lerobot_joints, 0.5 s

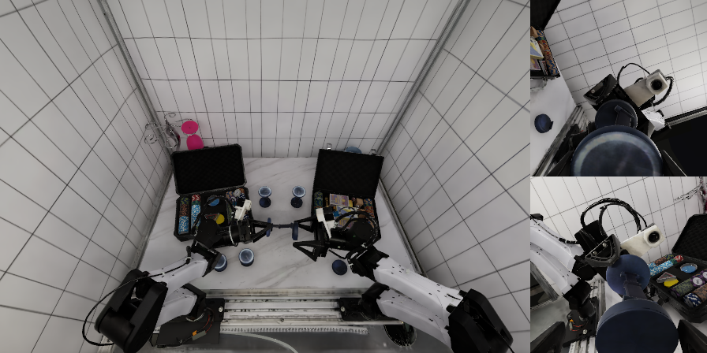R joints 34 56 19 40 -48 22, 173 -42 255, 16 99 3, 93 -14 -34, 91. L joints -27 67 17 60 54 -81, 196 52 250, 15 -98 11, -31 6 95, 61. Camera -122 66 892, 64 -1 -77, -1 -100 0
{"right_j1.pos": 33.5, "right_j2.pos": 55.5, "right_j3.pos": 19.0, "right_j4.pos": 40.2, "right_j5.pos": -47.7, "right_j6.pos": 22.1, "right_grip.pos": 98, "left_j1.pos": -26.5, "left_j2.pos": 66.8, "left_j3.pos": 16.6, "left_j4.pos": 60.2, "left_j5.pos": 53.9, "left_j6.pos": -81.4, "left_grip.pos": 66}

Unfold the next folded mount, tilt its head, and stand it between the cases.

{"right_j1.pos": 28.3, "right_j2.pos": 50.2, "right_j3.pos": 16.2, "right_j4.pos": 38.4, "right_j5.pos": -50.9, "right_j6.pos": 23.2, "right_grip.pos": 100, "left_j1.pos": -27.7, "left_j2.pos": 67.6, "left_j3.pos": 17.1, "left_j4.pos": 63.3, "left_j5.pos": 51.4, "left_j6.pos": -83.1, "left_grip.pos": 21}
